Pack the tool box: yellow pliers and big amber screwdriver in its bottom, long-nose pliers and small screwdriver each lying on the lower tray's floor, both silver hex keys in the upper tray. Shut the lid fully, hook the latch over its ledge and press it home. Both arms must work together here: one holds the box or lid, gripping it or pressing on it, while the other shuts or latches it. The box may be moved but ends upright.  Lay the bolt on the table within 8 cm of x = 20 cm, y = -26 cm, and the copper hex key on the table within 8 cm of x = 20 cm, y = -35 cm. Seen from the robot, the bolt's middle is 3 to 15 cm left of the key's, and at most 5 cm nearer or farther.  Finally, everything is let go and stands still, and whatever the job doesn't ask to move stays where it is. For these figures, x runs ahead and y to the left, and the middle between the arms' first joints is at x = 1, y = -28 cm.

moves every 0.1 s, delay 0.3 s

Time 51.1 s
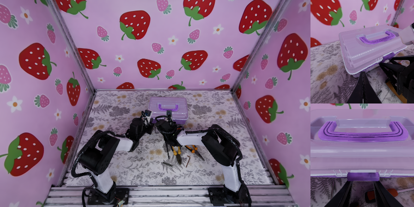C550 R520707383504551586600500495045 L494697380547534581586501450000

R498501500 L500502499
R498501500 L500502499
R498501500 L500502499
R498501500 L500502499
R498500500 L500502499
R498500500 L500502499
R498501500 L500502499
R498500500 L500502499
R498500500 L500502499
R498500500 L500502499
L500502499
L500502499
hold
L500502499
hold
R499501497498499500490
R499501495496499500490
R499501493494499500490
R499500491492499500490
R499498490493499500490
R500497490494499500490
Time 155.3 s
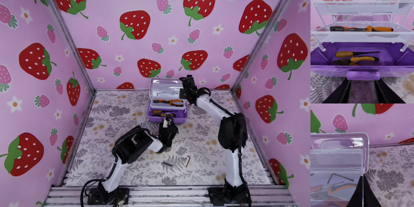C550 R551680422504564576600502493002 L519708385508530595600500492045

R498512474497500498498
R498514472497500499498
R498512477497500499498
R498512480497500498498
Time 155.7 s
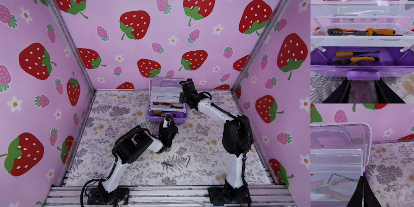C550 R550681415505564577600502492002 L519708385508530595600500492045

R498511482497500499498
R498513482497500499498
R498513482497500499498
R498513482497500499498 L499502499
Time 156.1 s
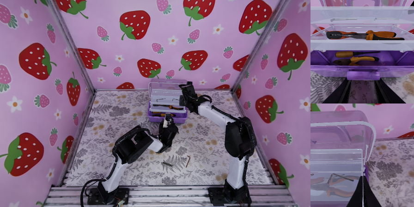C550 R550683411505564577600502492002 L519708385508530595600500492045

R498513482497500499498
R498512484497500499498
R499510487497500499498 L499502499
R499508489497500499498
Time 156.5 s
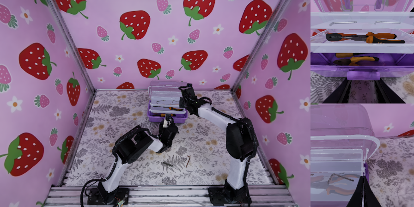C550 R550684408505564577600502492002 L519708385507530595600500492045

R499507490497500498498
R499507490497500499498
R499507490497500499518 L500502499
R499506491497500499518
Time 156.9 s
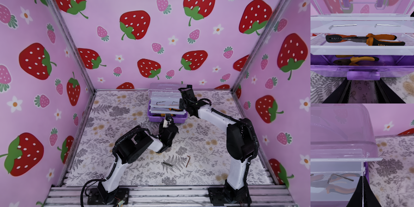C550 R549685407505564576600502492002 L519708386507530595600500492045

R499505492498500499514 L499502499
R499499497
R499491502503501502500
R500491503503500502500
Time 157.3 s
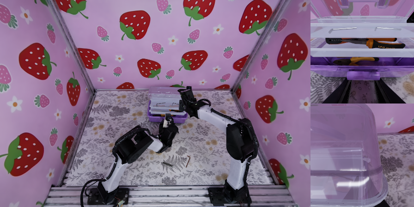C550 R549689405506568574600499493019 L519708386507530595600500492045

R500491503503500502500
R499492503503500502500
R499492503503500502500
R500492502503500502500
R500492502
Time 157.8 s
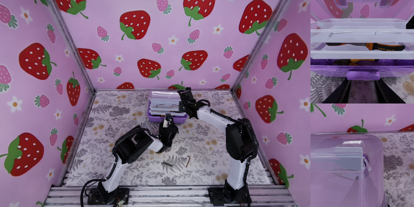C550 R549690404506568573600498493019 L519708386507530595600500492045

R500492502
R500492502
R500493502
R500493501
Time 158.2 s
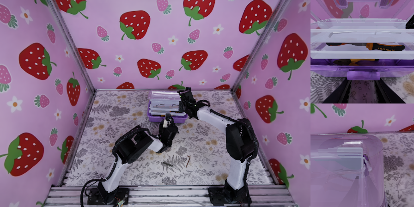C550 R549689404506568574600499493019 L519708386507530595600500492045

R499493501
R499493501
R500495502
R500498502
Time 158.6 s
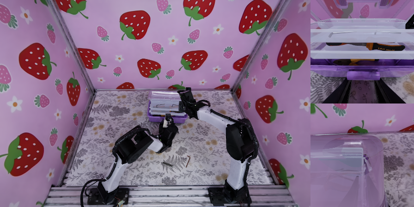C550 R549689404505567574600500493019 L519708385507530595600500492045

R500498502
R499498501
R499498501
R500498501
R500498502
R500498502
R499498501
R499499501
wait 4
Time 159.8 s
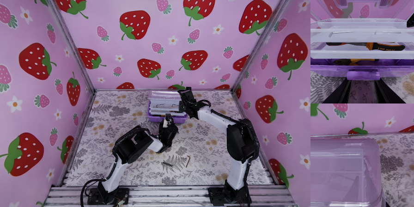C550 R549688404505567574600500493019 L519708385508530595600500492045

R500492496
R499484491500498500500
R499479486500496499500
R498477481500493499500
R496488476501488498500
R495503472501483497500
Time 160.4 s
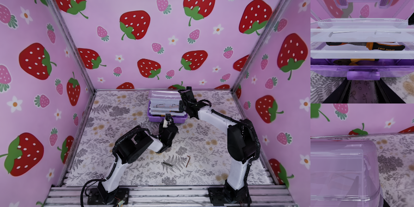C550 R549686404504566575600501493019 L519708385508530595600500492045

R493516470501479496500
R490519474503476497500
R489518480507474499500
R489516484510472500500
